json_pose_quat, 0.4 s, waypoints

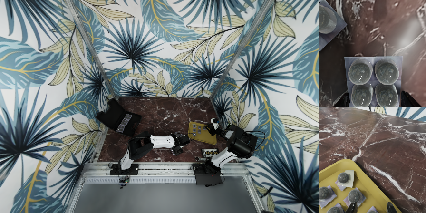R 332 -391 72, 74 52 -43, 56 -83 -2, 34. L 143 -96 22, 10 -21 -97, -91 -41 0, 62. Camera -103 63 900, 62 -2 -78, -1 -100 2
{"right": {"position": [0.332, -0.391, 0.072], "rotation": [0.166, -0.809, -0.243, -0.509], "gripper": 0.034}, "left": {"position": [0.143, -0.096, 0.022], "rotation": [0.062, 0.833, -0.540, 0.098], "gripper": 0.062}}

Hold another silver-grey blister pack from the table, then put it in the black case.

{"left": {"position": [0.143, -0.095, 0.021], "rotation": [0.061, 0.835, -0.539, 0.097], "gripper": 0.051}}
